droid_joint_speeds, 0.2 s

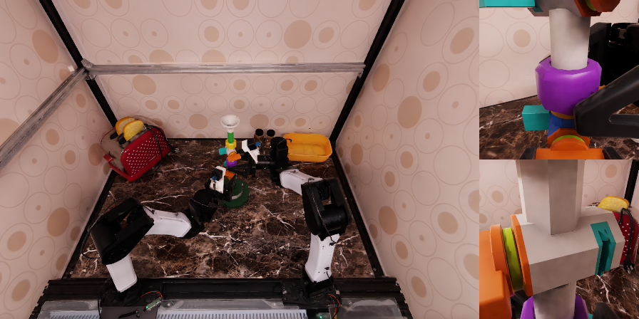R joints 20 109 68 33 -73 -8, 398 -33 232, 4 100 -3, 100 -4 -1, 57. L joints -50 104 44 60 -25 0, 367 -17 187, 91 -42 -1, -42 -91 1, 45. Camera -131 -52 878, 64 -1 -77, -1 -100 1

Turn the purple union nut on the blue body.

[0.00, 0.00, -0.01, -0.01, 0.01, -0.01, 0.65, 0.00, 0.00, 0.00, 0.00, 0.00, 0.00, 0.62]
